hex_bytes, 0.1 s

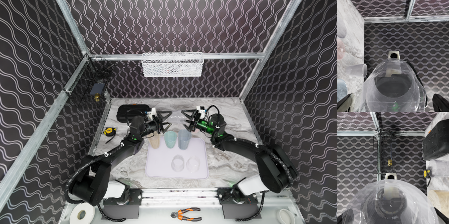R 76 615 469, -87 -1 49, 0 100 2, 83. L 2 612 455, 87 1 50, 1 -100 0, 93. Camera 881, -1 77 63, 100 1 0

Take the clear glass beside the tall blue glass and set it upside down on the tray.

8008008008008008002837FF801820800800800002
